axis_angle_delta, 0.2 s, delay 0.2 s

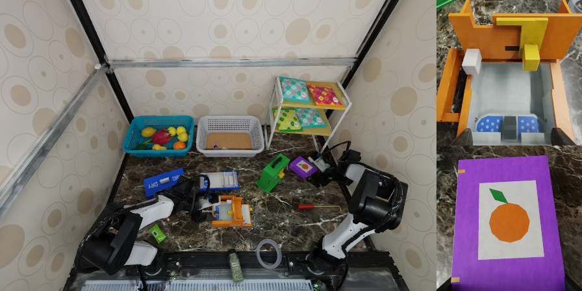R 371 -404 56, 50 29 -82, 58 -81 7, 80. L 192 83 59, 3 -78 -63, -100 -3 0, 65. Camera -122 65 875, 64 0 -77, 0 -100 0

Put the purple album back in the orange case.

right position: -5.6 -0.7 3.8; rotation: -0.15 -0.02 0.99 11.4; gripper: 3.9
left position: -0.2 0.3 -0.4; rotation: 0.80 0.56 0.21 1.7; gripper: 6.6
